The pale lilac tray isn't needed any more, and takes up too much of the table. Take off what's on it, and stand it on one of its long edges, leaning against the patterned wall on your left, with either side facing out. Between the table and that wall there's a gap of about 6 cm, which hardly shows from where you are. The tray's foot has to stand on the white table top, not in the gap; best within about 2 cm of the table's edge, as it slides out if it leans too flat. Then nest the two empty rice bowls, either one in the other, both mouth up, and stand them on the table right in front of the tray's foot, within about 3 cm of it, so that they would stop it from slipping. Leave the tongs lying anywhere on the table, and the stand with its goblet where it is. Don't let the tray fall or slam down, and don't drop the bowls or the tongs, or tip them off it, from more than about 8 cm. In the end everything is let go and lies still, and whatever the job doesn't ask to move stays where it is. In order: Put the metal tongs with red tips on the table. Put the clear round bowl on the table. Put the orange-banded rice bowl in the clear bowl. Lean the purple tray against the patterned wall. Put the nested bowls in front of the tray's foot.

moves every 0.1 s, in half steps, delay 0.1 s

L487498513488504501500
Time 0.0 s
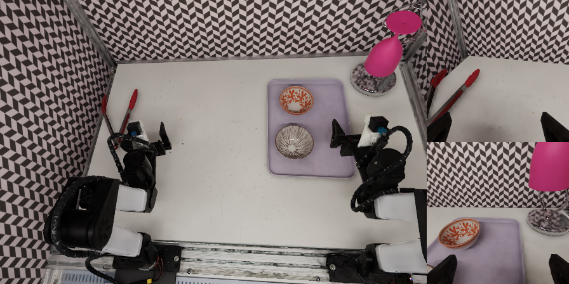C563 R580673346502511599600502498095 L423676355490517598599504510095

L474496524474510502500
L455494545458518503500
L450500557444526506500
L452536557424534505460
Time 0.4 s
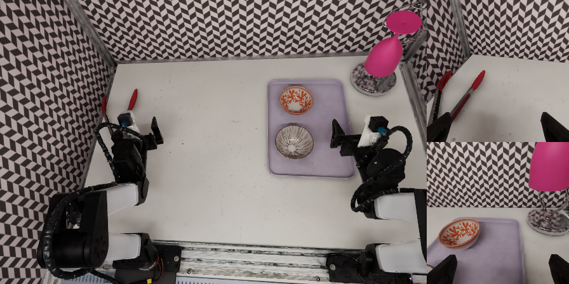C563 R580673346502511599600502498095 L414669363490526596599506509095

L457566547412540504460
L460588539408542502464
L460596531406542500484
L461596523408542500492
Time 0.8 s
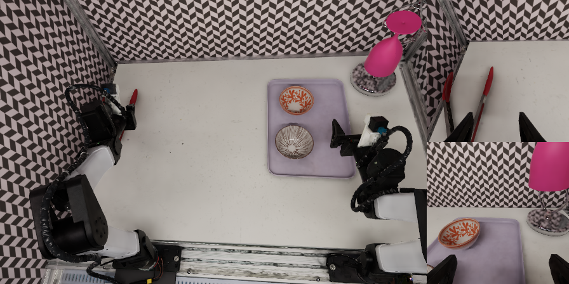C563 R580673346502511599600502498095 L401676380502563578599509490041

L459586519412540500500
L468580506424534499500
L476574494432530499500
L494556472452522495500
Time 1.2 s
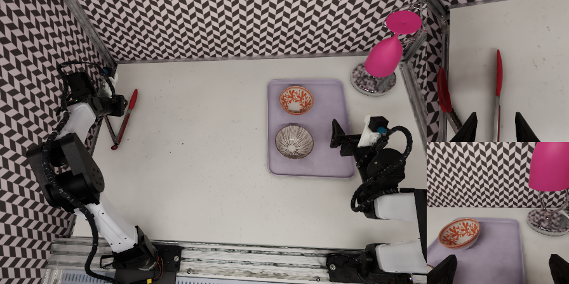C563 R580673346502511599600502498095 L394685389509583554597506475041

L504534468468514496500
L508518465482508495500
L505506482490506497500
L501500492496504498500
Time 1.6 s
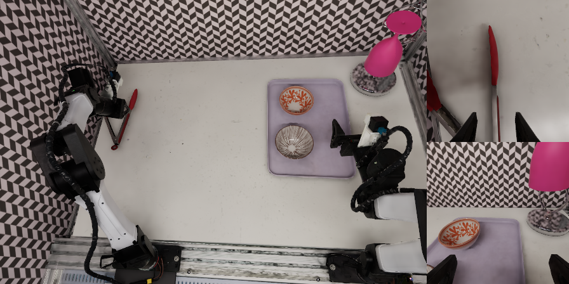C563 R580673346502511599600502498095 L395690385512590542595501469041

L500498496
hold
hold
hold
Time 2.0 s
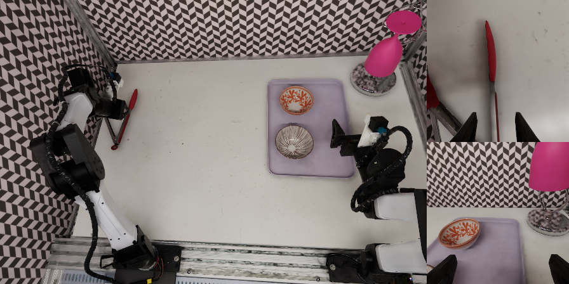C563 R580673346502511599600502498095 L394689385513590542595501468041

hold
hold
hold
hold
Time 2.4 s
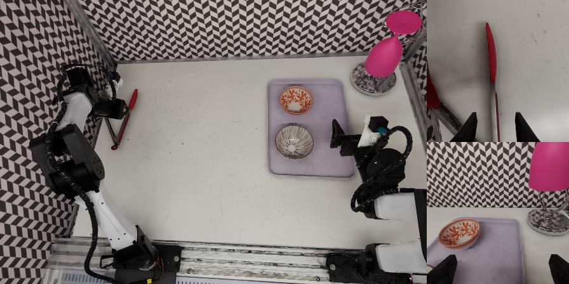C563 R580673346502511599600502498095 L395689385513590542595501468041

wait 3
L492524499
L484546499500496500500
L482566497
L484578493
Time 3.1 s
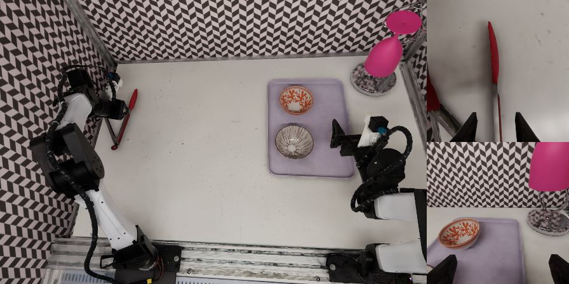C563 R580673346502511599600502498095 L392695385513590542595500469041

L492570495
L496556500
L498532504
L500518504
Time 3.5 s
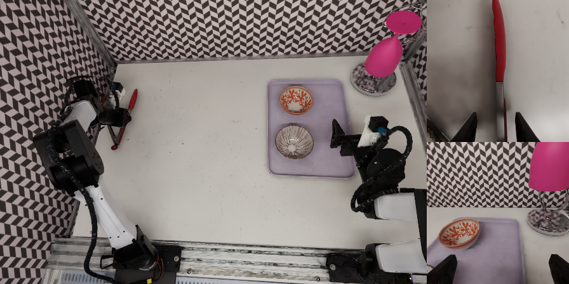C563 R580673346502511599600502498095 L391703385513590541595500470041

L500510502502500500460
L502510498500500500460
L502510494500500500483
L502510494500500500495
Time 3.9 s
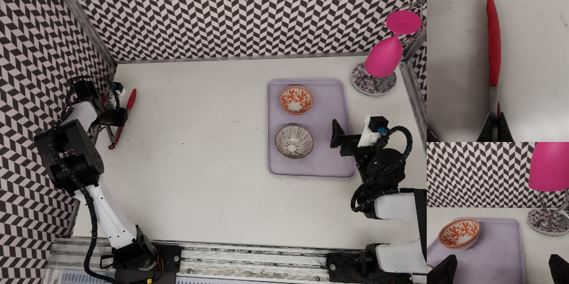C563 R580673346502511599600502498095 L391703385513590542595500470006

L502510494500500500494
L502510494500500500494
L502480494
L502448496
L540428505500496500494
L579410515500494500494
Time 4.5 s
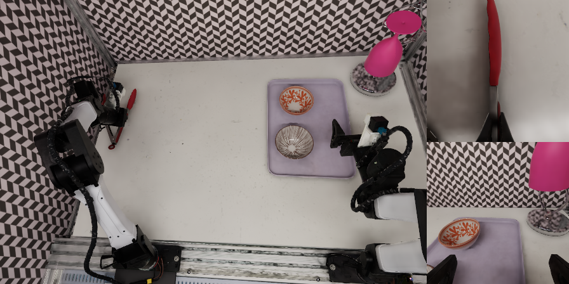C563 R580673346502511599600502498095 L393702384514591540596498471007

L622414530504488504494
L655424544506486504494
L659442545508480503494
L645456546506474504494
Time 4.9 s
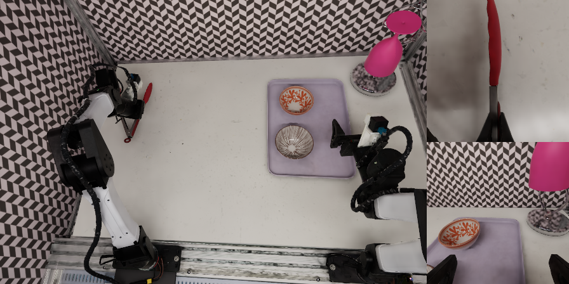C563 R580673346502511599600502498095 L420698389515592538595497469007

L634460551508468505494
L632464559510466505494
L634488553508466503494
L633510541502468504494
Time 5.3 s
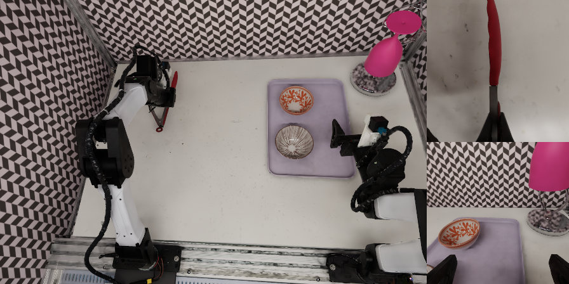C563 R580673346502511599600502498095 L442694396512590542597499476007

L588534526500472504494
L543546519502474506494
L505538512504478506494
L483526517506482506494
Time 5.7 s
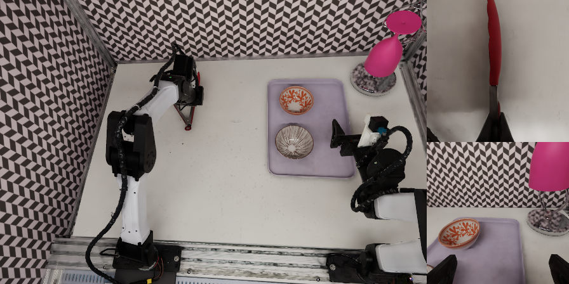C563 R580673346502512599600502498095 L457702398508591541599499483007

L487514513506486504494
L488512507504490504494
L488512503502490504494
L488512501500492504494
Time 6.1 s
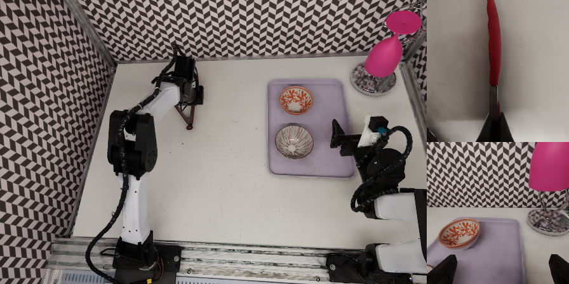C563 R580673346502512599600502498095 L456702400507590544599499485007

L488512499498492504494
L490512497498492504494
L490510497498494504494
L494510496
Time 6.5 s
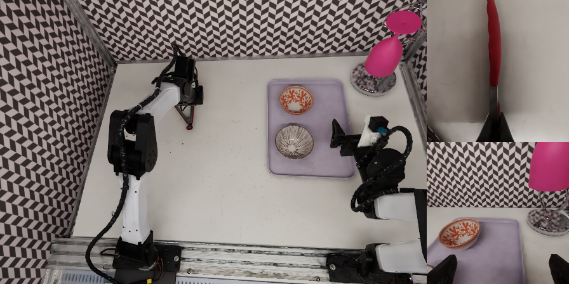C563 R580673346502512599600502498095 L455702400505589544599501487007

L496508496
L498508496
L498508496
L498508496
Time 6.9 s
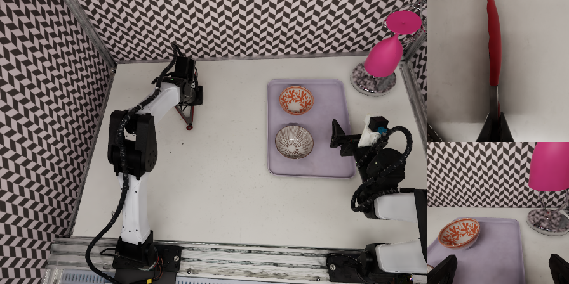C563 R580673346502512599600502498095 L455702400505589544599501488007

L498508496
L500508496
L500508496
L500508496
L500508496
R490504499486498503500 L500506496498500500529
R480510497474498506500 L500506496498500500529
R466512494457496511500 L500478498500500500521
R460522497441498516500 L504442502
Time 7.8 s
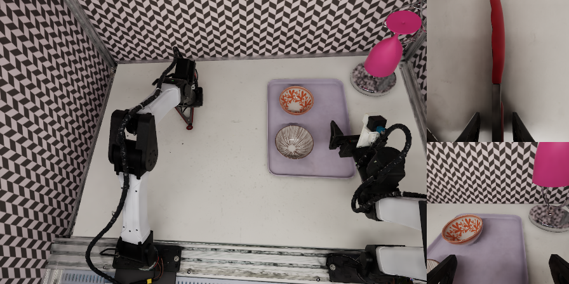C563 R576672346499518598600504500095 L454704399503590543599501489034

R457544491425498517460 L504418502
R457566483413500518460 L504394502
R458580471405500516463 L507398510506502498500
R458578465405500516483 L507412512510502497500
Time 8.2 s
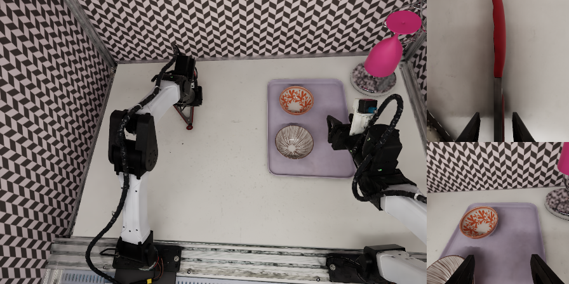C563 R568672348492547588599512502048 L454701398503592540599502489034

R457570461407500516492 L507426508510502497500
R455568457407498516500 L507434508510502497500
R459560455417498516500 L507432512512502495500
R463548456429498515500 L507430516514502495500
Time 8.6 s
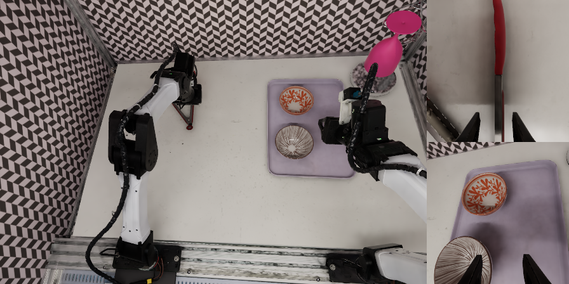C563 R562678348488576563598519497040 L454700397502593538599502489034

R475536460451498511500 L507432516514502495500
R486524467468500506500 L507440516514502495500
R492514474482500503500 L507460510510502497500
R493506486490500503500 L504488504
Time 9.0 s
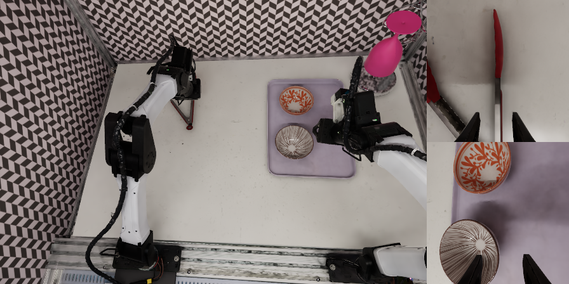C563 R560683343485586548597521493040 L454690399504590544599501489034

R492500495494500502500 L504508500
R492498499 L502512500
R494496500 L502512500
R496498502 L502512500
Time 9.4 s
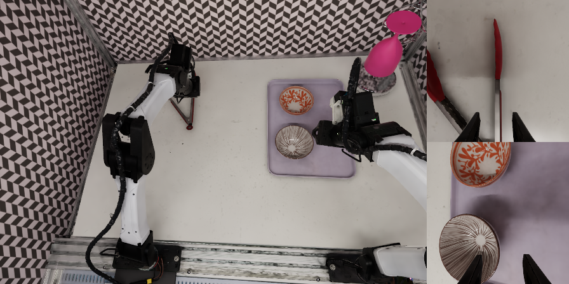C563 R559683343484587546597522492040 L454690399504590544599501489034

L502512500
L500512500
L500512500
L500512500
